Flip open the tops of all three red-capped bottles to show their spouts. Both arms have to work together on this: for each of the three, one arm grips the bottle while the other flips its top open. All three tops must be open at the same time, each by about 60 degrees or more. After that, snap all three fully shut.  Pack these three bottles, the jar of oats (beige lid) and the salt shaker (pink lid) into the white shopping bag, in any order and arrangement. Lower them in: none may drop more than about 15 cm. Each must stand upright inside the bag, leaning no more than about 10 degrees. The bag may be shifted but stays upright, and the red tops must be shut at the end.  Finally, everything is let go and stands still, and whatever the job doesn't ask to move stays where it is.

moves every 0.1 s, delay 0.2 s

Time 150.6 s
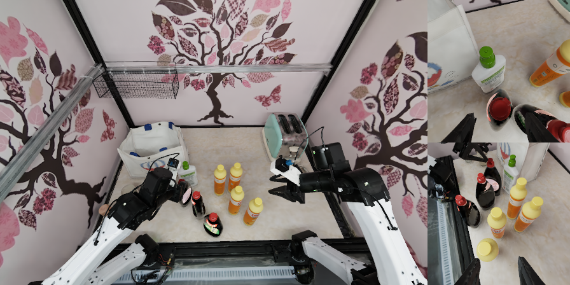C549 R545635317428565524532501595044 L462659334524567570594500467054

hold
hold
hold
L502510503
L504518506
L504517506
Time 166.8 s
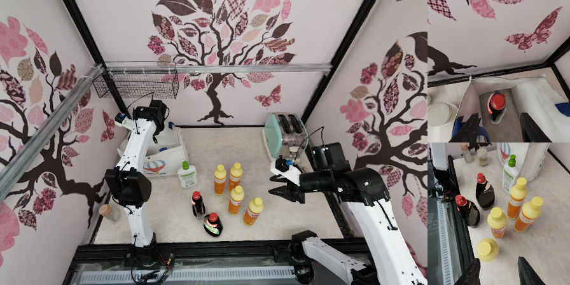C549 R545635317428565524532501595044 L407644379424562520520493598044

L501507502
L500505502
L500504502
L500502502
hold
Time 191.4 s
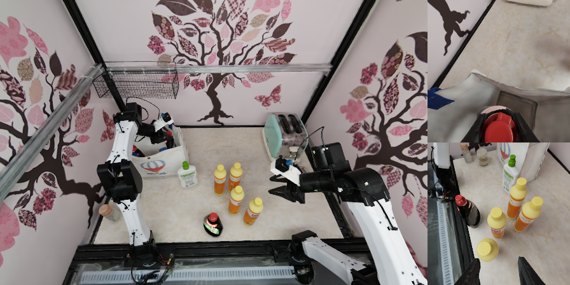C549 R545635317428565524532501595044 L445659396565567535540509409028

L514516487492505491490
L514512487492504491490
L514514486492504491490
L514513486493504491490
L514509487493504492490
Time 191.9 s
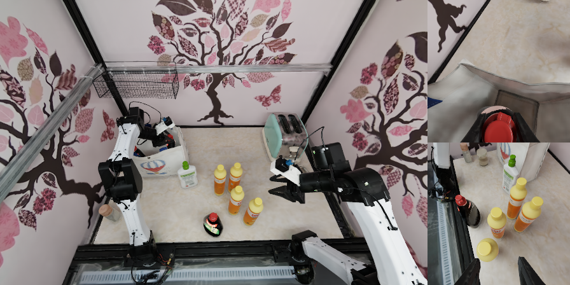C549 R545635317428565524532501595044 L445665396566567534539508408028

L513503487494504492490
L513501487494504492490
L513501486494504492490
L513501486494504492490
L513501486494504492490
L513501486493504492490
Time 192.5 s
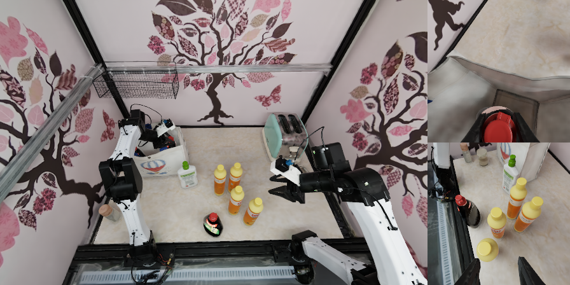C549 R545635317428565524532501595044 L445668396566567533539507408028

L512501486493504493490
L510501487493503494490
L507502489493502495490
L503503492494500497490
L501504495496500498490
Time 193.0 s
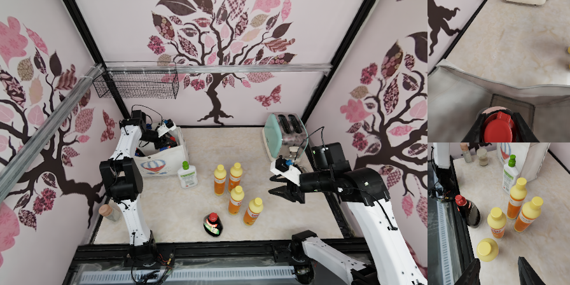C549 R545635317428565524532501595044 L448667395570564530536505407027

L499504498497499499490
L499504499
L499504500
L499503500
L499502501
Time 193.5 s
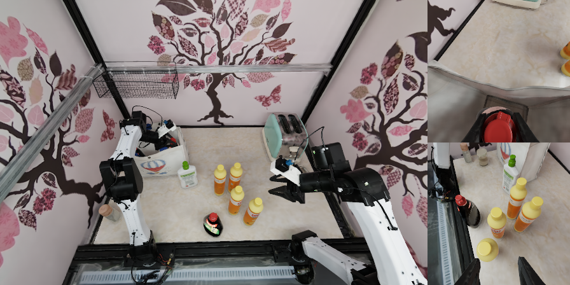C549 R545635317428565524532501595044 L449667393572564528536501407027

L499502501
L499502501
L499502501
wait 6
L500501500500500501518
L500501500500500501518
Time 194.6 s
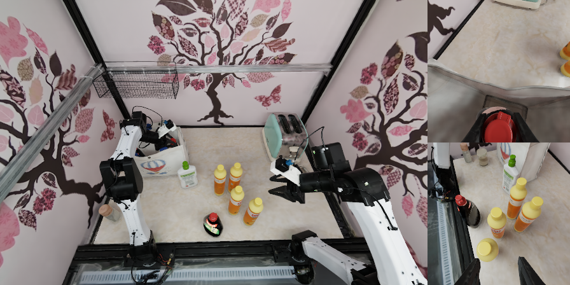C549 R545635317428565524532501595044 L449668393572564528536500407027

L499502500500500501516
L496504500499500503500
L496505500499500504500
L496505500499500504500
L496492500499500504500
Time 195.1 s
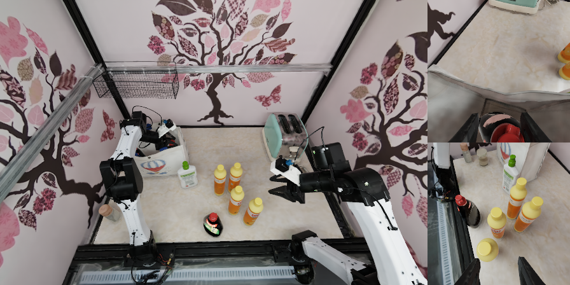C549 R545635317428565524532501595044 L450667393574561528536499407044

L496479500499499504500
L495466498499498503500
L494461492497497503500
L484466479492490503500
L475473467486483504500
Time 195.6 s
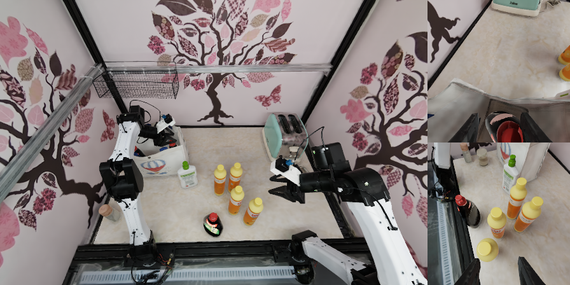C549 R545635317428565524532501595044 L449657394572562530536504407044

L472485464484481504500
L476484468489484504500
L484488474492488504500
L489494480493491503500
L490498484494492503500
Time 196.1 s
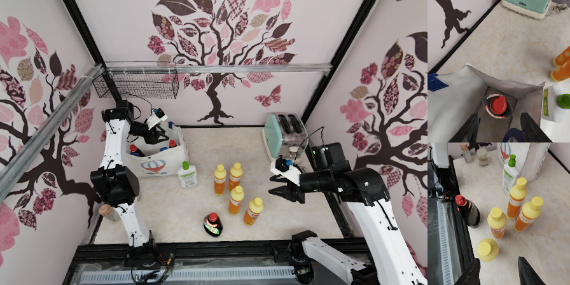C549 R545635317428565524532501595044 L442648387565567535550497413044

L489498485495492503500
L489495485496492503500
L489492485497493503500
L490492486498494503500
L493495488498495502500
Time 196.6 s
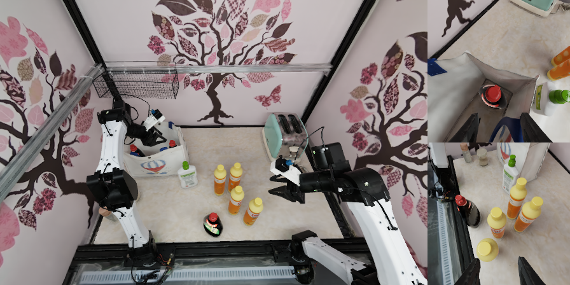C549 R545635317428565524532501595044 L440647383561570536556493417044

L495497490498496502500
L496497491498497502500
L496497492499497502500
L496497492
L497497493
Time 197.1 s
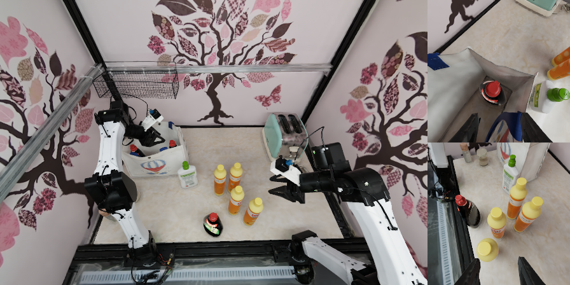C549 R545635317428565524532501595044 L438646382560571537559492419044

L497497496
L498499499
L499502500
L500502500
L500502500
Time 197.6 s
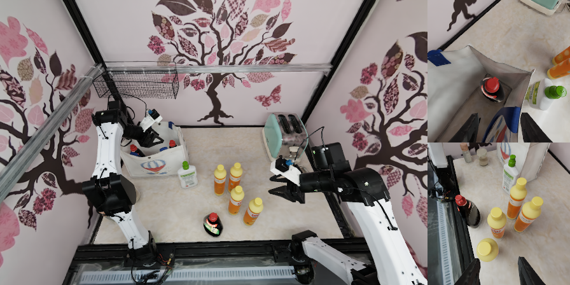C549 R545635317428565524532501595044 L437645380558572538561494421044

L500502500
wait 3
L491498489497494501500
L483496477494487502500
L483494477494487502500
L481489472495485504500
L480490470494483504500
L484496475494485503500
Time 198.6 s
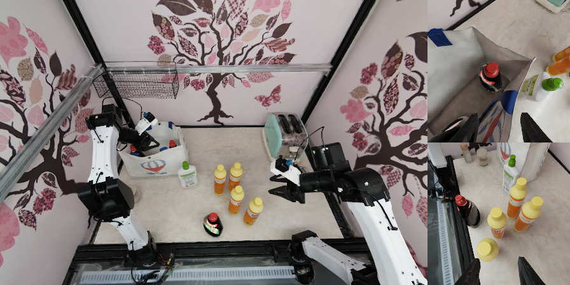C549 R545635317428565524532501595044 L433645374553575539569490428044

L481499473493483504500
L479502471492481504500
L483503478493485503500
L480505477493484504500
L478510475492482504500
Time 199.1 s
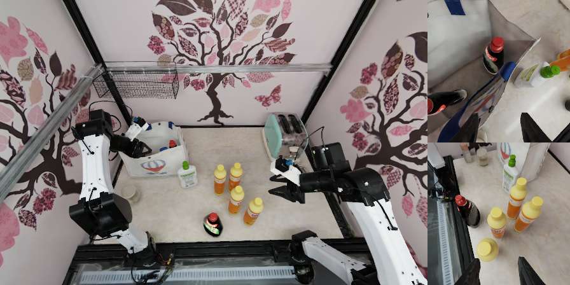C549 R545635317428565524532501595044 L426644363541581542583487445044

L474518470490478504511
L471519470490477506511
L479512482494484505506
L478515486495484506511
L476520486494482506511
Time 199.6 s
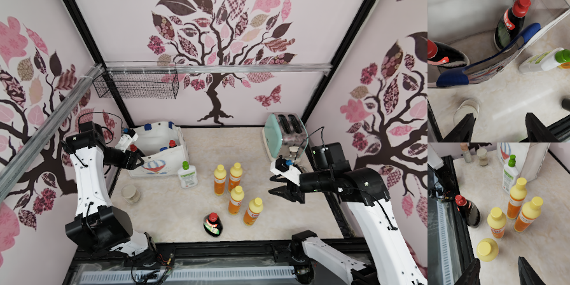C549 R545635317428565524532501595044 L418650350528588539594484469055

L480518488495485505505
L478518488495484506510
L476521488494483506510
L479518490495485506506
L479522491494484506511
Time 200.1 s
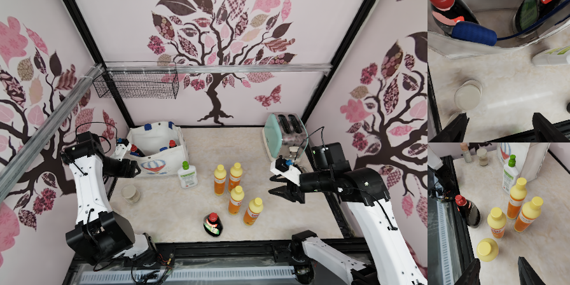C549 R545635317428565524532501595044 L411658343518592534598485489072

L478525491494483507510
L481522493495485506505
L480524495494485507500
L480523499495485507500
L481526498494485507500
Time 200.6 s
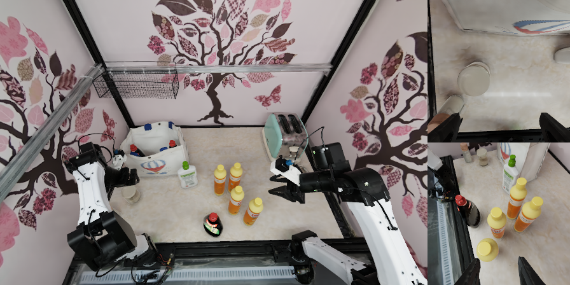C549 R545635317428565524532501595044 L406669337509596525599488510085

L485516501497489506500
L486514503497491506500
L488514504497492505500
L490517503496493504500
L491516503496494504500
